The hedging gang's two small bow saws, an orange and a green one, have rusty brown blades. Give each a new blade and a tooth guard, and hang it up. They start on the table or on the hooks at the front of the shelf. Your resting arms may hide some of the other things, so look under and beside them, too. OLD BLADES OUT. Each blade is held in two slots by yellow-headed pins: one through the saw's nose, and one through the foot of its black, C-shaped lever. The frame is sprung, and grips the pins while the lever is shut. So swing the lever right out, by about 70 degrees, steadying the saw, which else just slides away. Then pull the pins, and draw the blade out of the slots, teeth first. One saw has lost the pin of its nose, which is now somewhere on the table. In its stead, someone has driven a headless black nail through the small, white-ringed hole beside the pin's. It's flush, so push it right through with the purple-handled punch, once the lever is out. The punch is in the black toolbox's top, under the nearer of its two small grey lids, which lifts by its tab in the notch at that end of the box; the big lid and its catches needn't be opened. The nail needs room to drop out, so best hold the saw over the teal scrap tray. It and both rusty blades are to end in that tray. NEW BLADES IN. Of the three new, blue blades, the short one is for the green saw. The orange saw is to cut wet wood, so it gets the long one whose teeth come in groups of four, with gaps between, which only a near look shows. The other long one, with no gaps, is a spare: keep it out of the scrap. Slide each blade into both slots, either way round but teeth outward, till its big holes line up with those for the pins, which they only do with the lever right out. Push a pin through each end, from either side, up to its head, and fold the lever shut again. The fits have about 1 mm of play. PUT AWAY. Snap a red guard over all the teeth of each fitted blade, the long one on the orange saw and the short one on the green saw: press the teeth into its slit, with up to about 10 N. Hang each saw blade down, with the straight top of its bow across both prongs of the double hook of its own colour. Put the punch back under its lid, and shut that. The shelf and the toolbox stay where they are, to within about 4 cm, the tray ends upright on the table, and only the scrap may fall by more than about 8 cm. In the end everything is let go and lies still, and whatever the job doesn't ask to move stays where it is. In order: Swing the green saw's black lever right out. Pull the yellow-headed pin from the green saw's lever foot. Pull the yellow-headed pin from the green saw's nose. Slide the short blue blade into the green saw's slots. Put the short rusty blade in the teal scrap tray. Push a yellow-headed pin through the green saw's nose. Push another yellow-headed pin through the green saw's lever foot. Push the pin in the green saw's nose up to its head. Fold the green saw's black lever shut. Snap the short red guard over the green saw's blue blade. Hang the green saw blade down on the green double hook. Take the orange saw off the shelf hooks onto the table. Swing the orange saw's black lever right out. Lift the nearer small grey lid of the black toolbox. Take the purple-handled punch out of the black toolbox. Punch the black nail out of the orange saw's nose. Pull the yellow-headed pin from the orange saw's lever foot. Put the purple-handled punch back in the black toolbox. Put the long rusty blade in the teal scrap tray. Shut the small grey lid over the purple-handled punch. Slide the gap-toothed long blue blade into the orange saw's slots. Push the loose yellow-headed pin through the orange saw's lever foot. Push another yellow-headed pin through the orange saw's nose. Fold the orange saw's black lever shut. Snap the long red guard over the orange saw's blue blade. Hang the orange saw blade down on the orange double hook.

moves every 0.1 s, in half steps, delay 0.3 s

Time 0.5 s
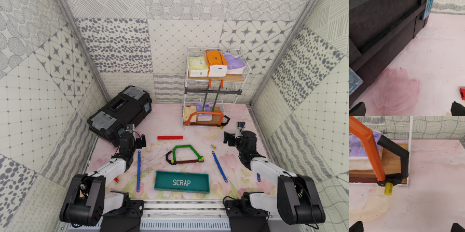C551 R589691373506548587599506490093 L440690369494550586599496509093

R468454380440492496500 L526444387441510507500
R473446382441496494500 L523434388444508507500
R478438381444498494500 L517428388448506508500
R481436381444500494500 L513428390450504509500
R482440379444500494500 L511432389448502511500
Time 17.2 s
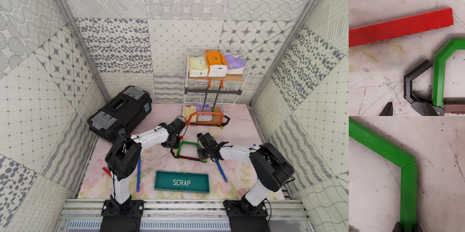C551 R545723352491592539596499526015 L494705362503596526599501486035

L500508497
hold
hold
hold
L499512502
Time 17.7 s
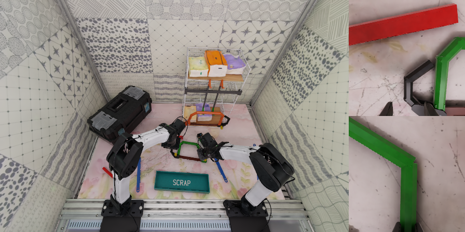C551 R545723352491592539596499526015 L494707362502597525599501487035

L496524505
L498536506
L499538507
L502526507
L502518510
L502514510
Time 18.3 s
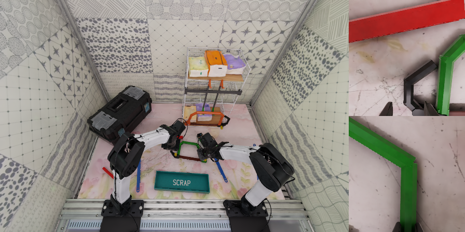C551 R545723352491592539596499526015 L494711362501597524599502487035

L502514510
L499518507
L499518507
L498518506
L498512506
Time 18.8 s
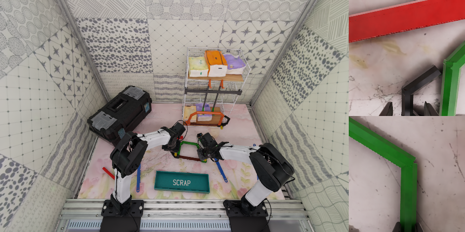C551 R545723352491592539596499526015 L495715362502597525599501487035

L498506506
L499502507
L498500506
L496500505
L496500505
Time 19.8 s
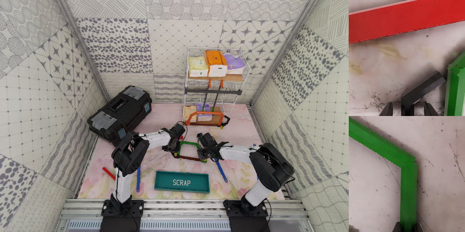C551 R545723352491592539596499526015 L495718363502597525599501486035

L500498500500500500465
R500500500500498500490 L500498500500500500465
L500498500500500500486
R500500500500496500490 L500498500500500500489
L500498500500500500489
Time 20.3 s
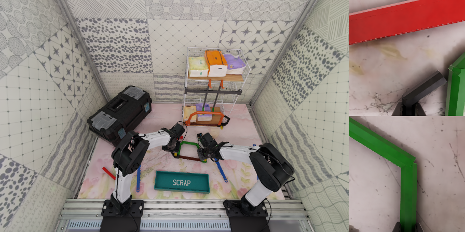C551 R545723352491592539596499526015 L494718363502597525599501486013

L500498500500498500489
R502500501500494500490
R502500501500494500490
R502500501500494500490 L498498496500490500490
R501500498500494500490 L494500492500482500490
L488500487500468500490
L479500482499454502490
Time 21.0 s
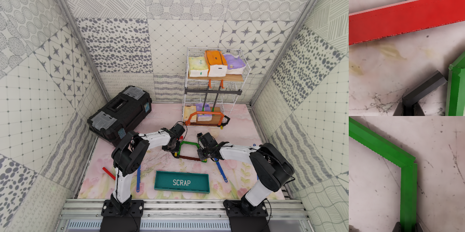C551 R546723352490592539596499527015 L495718363502597525599501486012

R498500499500494500490 L474498478499444502490
L473496477500440500490
R497500497499494502490 L472496471500438500490
R495500496499494502490 L471498467500436500490
R495500496499494502490 L473496467499436502490
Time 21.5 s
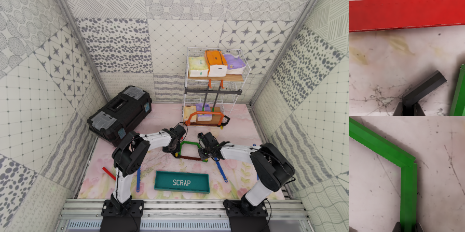C551 R547723353490591539596498528015 L494718361499597525600501503013

R495500496 L473496467499436502490
R494500495 L476496466500436500490
R494500495 L477496465500436500490
R495500496 L480496465502438501490
R494500498 L483496464502438501490
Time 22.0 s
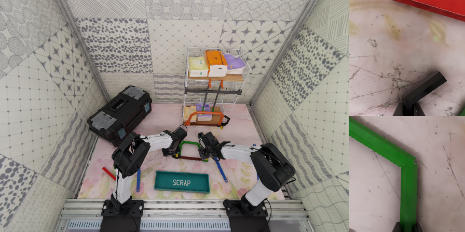C551 R547723353490591539596498529015 L492718355491597523594501535013

R494500498 L486496464502438501490
R495500496 L487496465502438501490
R497500497 L492496467502442501490
L495496472502448501490
L497496476502454501490
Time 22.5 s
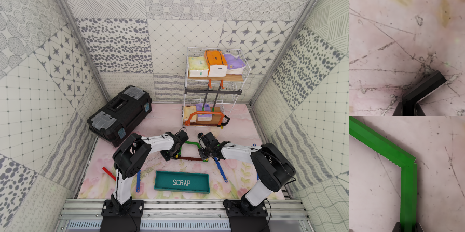C551 R547723353489591539595498531015 L490718349484597517576501565013

L501496480502458501490
L504498483502458501490
L504498483502458501490
L505498488503468500490
L504500493503478500490
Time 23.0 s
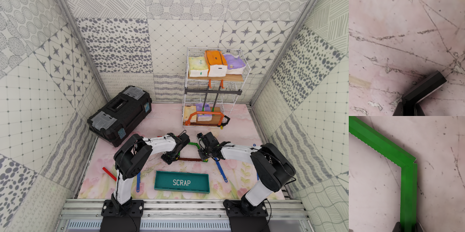C551 R547723353488591539594499533015 L490718343479597512556502583013

L503500497503486500490
R503500503 L503500500503490500490
R503500503 L503500500503492500490
L503500500503492500490
L503500500503492500490
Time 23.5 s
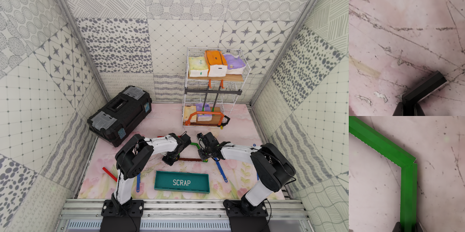C551 R546723352488592538594499533015 L491718341477597509546503589013

R503500503 L503500500503492500490
L502500501503492500490
L502498504503494500490
L500498506
L500500506
L500500506
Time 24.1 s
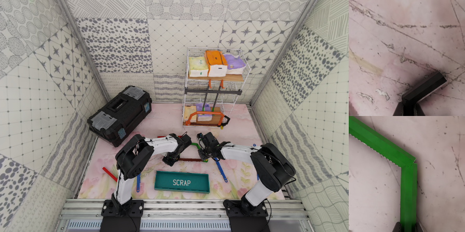C551 R546723352488592538594499533015 L491718340477597508545503589012

L499498507
L499498507
L500498506
L500498506
L499498504
L499498504
L499498504
L499498504
L499498504
L499498504
L499500504
L499498504
L499498502500500500521
L500498500500500500521
L502500494497506500516
R500498503504490495490 L501502477489520504500
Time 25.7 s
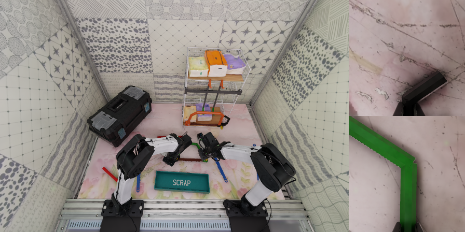C551 R546723352488592538595499532015 L492718341477597509543502590014

R500498503504488495525 L498486472486528507500
R500498503504488495525 L495468469484530507500
R500500503504488495521 L490440465484532510505
R502500501502490494500 L483418459484532510505
R501484496501492496500 L475422449491544516500
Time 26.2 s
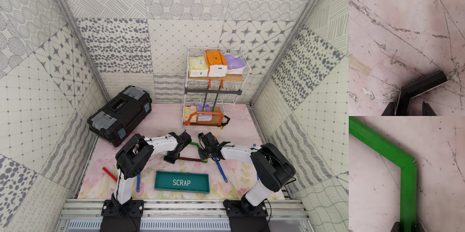C551 R546723352488592538596502527028 L493717344479597513530494595032

R502466491 L467438440498556524500
R507442482 L458462432503566534500
R512428474 L453482426503572542500
R520444462506496502500 L460490436505572544500
R525468453513490506500 L472488452509572542500
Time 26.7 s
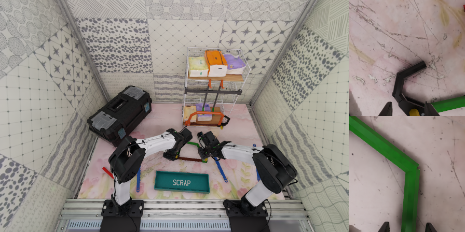C551 R546719353487591540595500531039 L492705344479596521534487593036

R530494441521486510500 L492486467513572540500
R527508441526482512500 L504486474513572540500
R520502452533482517500 L517486483513570543500
R513492461537480521500 L523488488515570544500
R509486465539480523500 L526490491515568547500
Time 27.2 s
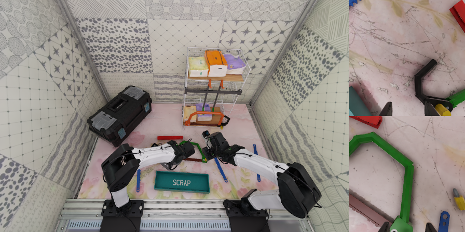C551 R549707349481585549594501534039 L488704337471588537555484582036

R510484467540480524500 L528496492514568551500
R503508479531484519500 L528502492514566557500
R494532492522486514500 L531504492516566558500
R487532500512490508500 L531504492516566558500
R492522501506494505500 L526504494514562557500
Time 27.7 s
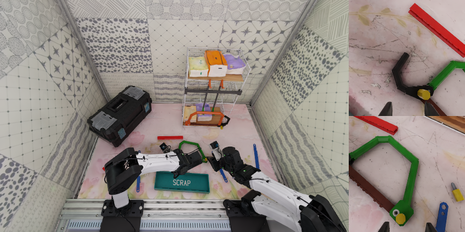C551 R554706340463566566589503546039 L496701338474575561576477561036

R493500502508496507500 L518506492511554554500
R493494502508498507500 L508514494504544551500
R498506496 L499522492499538547500
R501514493 L495530490496534544500
R502516491 L494532489495532543500
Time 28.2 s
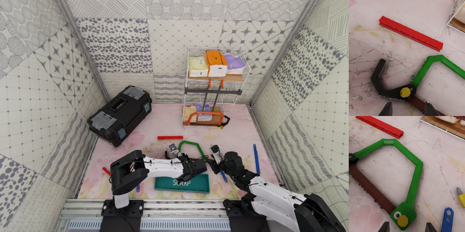C551 R552709340458559569586503550039 L503700340480561577589479540036

R501512493 L495534488493530542500
R501508496 L495532490493528542500
R501504498 L492530488492528540500
L489524485490526542500
L485520484489524541500
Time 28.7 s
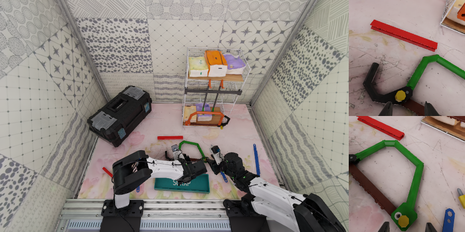C551 R552710340457558569586503551039 L504702341482557580592481535036

L485518484489524541500
L485518484490524539500
L486518483490524539500
L487516484490522536500
L492510488491520532500
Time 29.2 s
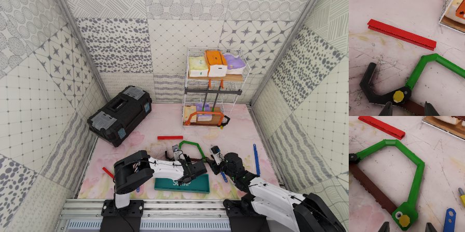C551 R552711339457558569586503551039 L505703342482556581593482533036

L495508490492518528500
L497506492495514522500
L498504493494512516500
L500502497495508512500
L501502498496506507500
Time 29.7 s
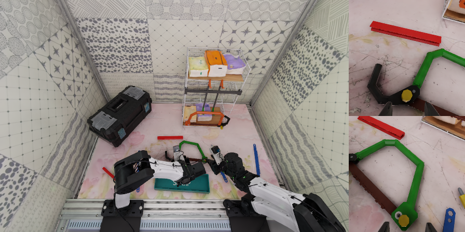C551 R552711340457558569586503551039 L503704341481556580595492529036

hold
hold
hold
hold
R496512502 L502512507
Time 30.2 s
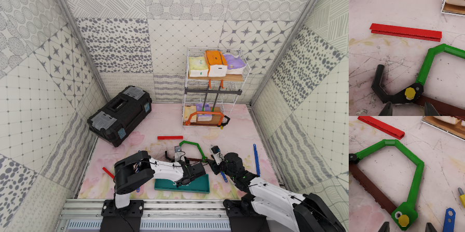C551 R552711340457559569586503551039 L502705340480556580597500524036

R490524505 L501524514
R488530508500498500500 L500534518
R488522511 L499536523
R487506512509500505500 L499528523
R483492517515500507500 L505520522501500493500
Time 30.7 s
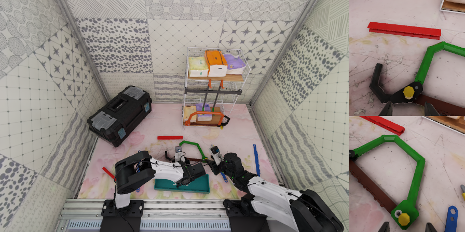C551 R553714339458561567586504551039 L503707341481557580597501523036

R484492515513500506500 L504516520501500493500
R487496512512500505500 L503514518
R487496512510500503500 L501516517
R488498511510500503500 L501516517
R488500511509500502500 L501516517
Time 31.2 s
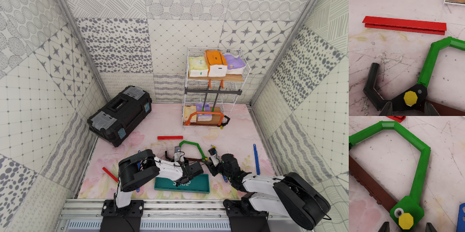C551 R552720340458563565586505551039 L502712343481557580597502522036

R489496509509500502500 L501512514
R492492509509500502500 L501506511
R493488508510500503500 L501502508
R495488506509500502500 L501502508
R497492503507500501500 L498502509
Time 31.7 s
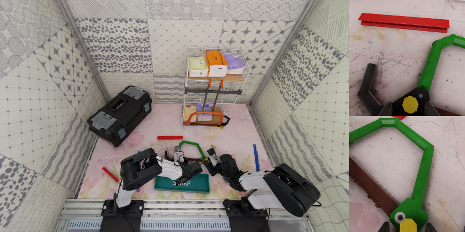C551 R550722340458563565586505551039 L502714345481557580598502522036

R497492503 L498502509
R497494503 L498502506
R499496502
hold
hold
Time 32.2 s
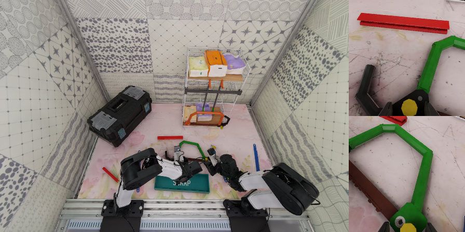C551 R550721341457560567586504551039 L502715345481557580597500523036

hold
hold
L500500500500500500464
L500500500500500500464
L500500500500500500485
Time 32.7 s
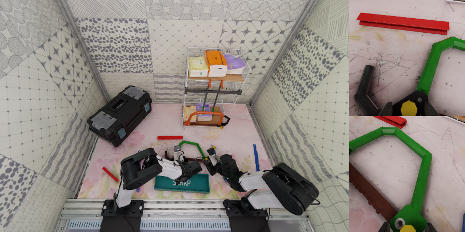C551 R550721342457559568586504551039 L502715346481557580597500523036

L500500500500500500488
L500500500500500500487
L500500500500500500487
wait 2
L500494500
L499488502
L500478500
L500468500
R498500499499500502460 L502458501
R498502499499500502460 L503448503501498498490
R498502499499500502482 L506430505
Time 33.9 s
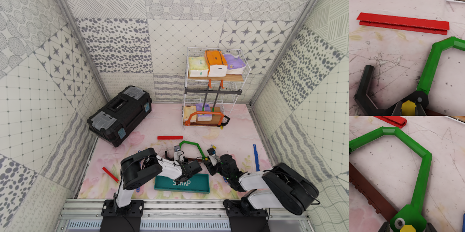C551 R550721342457559568586504551039 L502715346481557580597500523014

R503502500498502499487 L503420505505498497490
R503496500498502499487 L497424500495496490490
R503490500498502499487 L487434497485494487490
R503480500 L478458492469492484490
R500470503 L472476487459490480490
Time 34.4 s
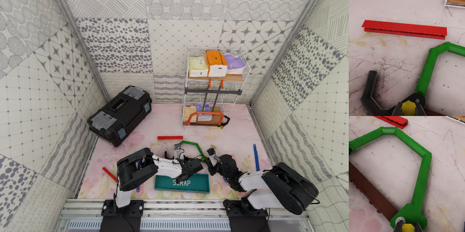C551 R549721341456559568586504552013 L502709345481558579597502523014

R498464506 L471490478452490480490
R496462507 L472496474449492477490
R495456506 L477496472447492476490
R495448506 L479494472447492473490
R505448507495496493490 L482492472447492473490
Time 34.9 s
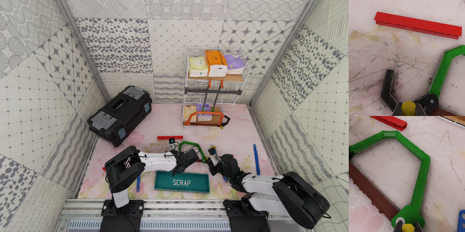C551 R550717341457559568586504551013 L496705345481575564596500529014

R516454506489494485490 L484492470448494474490
R531480500478490473490 L484490470448496474490
R539502494471484467490 L485488469450498473490
R543518487466480460490 L485486469450498473490
R543522481463476457490 L485484469448498471490
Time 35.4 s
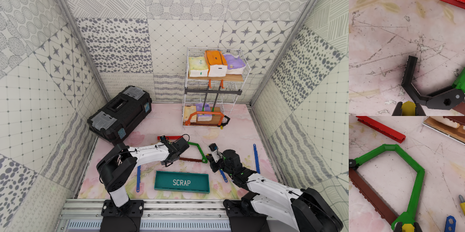C551 R551708342459561567586501552013 L488709343486593534592499539014

R542520478464474459490 L485484469448498471490
R545516481464474459490 L486488467447498473490
R547514479466474460490 L484496463446498474490
R545512481466474460490 L484500460444500476490
R550510482466476460490 L484500463447498476490
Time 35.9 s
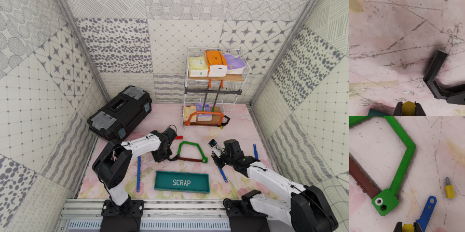C551 R561710342472582550580491559013 L481710341499600503589499546014

R553510485467478459490 L489500467451498477490
R556508484466478457490 L498506472465502483490
R557508483466478457490 L502514476478504489490
R558506481466480457490 L508518481489504491490
R561504481466480457490 L509524487492502493490
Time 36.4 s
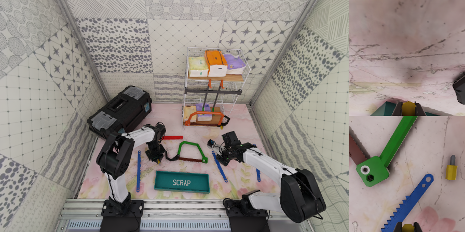C551 R569712341486594531570487571013 L475713338510597476586503551014

R561504481466480457490 L506518490494502495490
R561502481464480456490 L508510494497502495490
R559502480464480456490 L507502495
R559500480464480456490 L507502495
R558502479466482457490 L507502495
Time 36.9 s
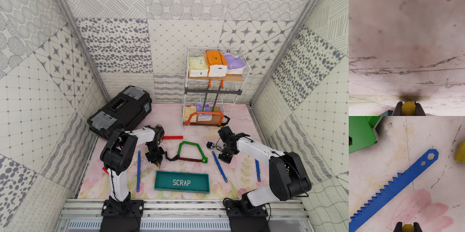C551 R578713341510599510555486582013 L474718336513594468587505549014

R555504479467482461490 L507502495
R543508481475488471490 L507502495
R533510483482492482490 L504502495
R523508488488496490490 L503502497
R518504489492498493490 L503502497
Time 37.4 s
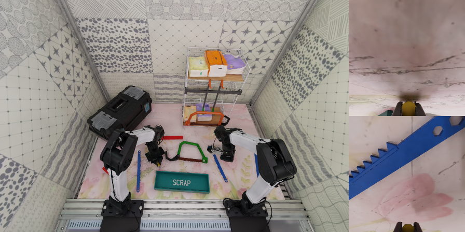C551 R587716340533594495543490590013 L475718336514593467587504549014

R513508488491500495490 L503502497
R512512486491500495490 L503502497
R512516484490500497490 L503502497
R513518482490500497490 L503502497
R511514481490500497490 L503502497
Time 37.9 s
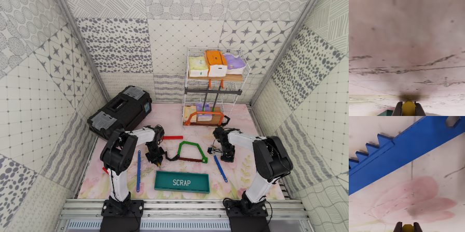C551 R589718340537593494540490591013 L475718336515593467587503549014

R512508484490500497490 L503502497
R512504484491500495490 L503502497
R512500484490500497490 L503502497
R512500484490500497490 L503502497
R510500482490500497490 L503502497
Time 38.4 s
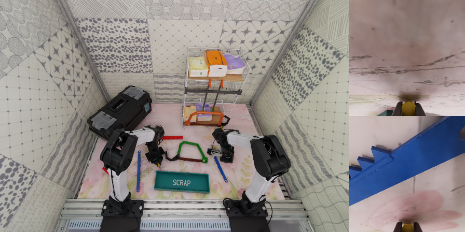C551 R589720340537593494540490591013 L475718336515593467587503549014

R510500482490500497490 L503502497
R510500482490500497490 L503502497
R509500484491500498490 L503502497
R507500485493502499490
R503500490
R501500493
R498500496
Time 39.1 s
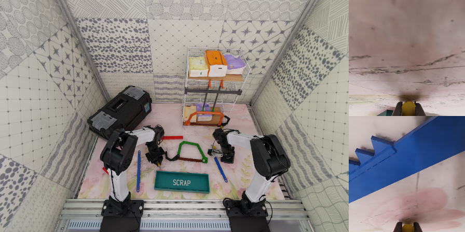C551 R590720340538592492540491591013 L475718336515593467587503549014

hold
hold
hold
hold
R497500500500500500523 L504496495497500497523
